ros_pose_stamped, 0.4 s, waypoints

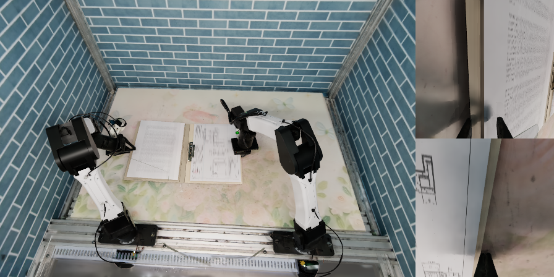R 352 -111 13, -1 -1 -100, 18 -98 0, 0. L 347 375 30, 26 -57 -78, 2 -80 60, 26. Camera -181 3 906, 56 4 -82, 5 -100 -1
right_pose: {position: {x: 0.3525, y: -0.1105, z: 0.0131}, orientation: {x: 0.996, y: 0.090, z: -0.004, w: 0.002}}
right_gripper: {position: 0.0000}
left_pose: {position: {x: 0.3473, y: 0.3750, z: 0.0303}, orientation: {x: 0.941, y: 0.050, z: 0.122, w: 0.312}}
left_gripper: {position: 0.0259}

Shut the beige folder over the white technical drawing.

right_pose: {position: {x: 0.3504, y: -0.1103, z: 0.0110}, orientation: {x: 0.996, y: 0.090, z: -0.004, w: 0.002}}
left_pose: {position: {x: 0.3457, y: 0.3669, z: 0.0203}, orientation: {x: 0.944, y: 0.045, z: 0.124, w: 0.302}}
left_gripper: {position: 0.0256}
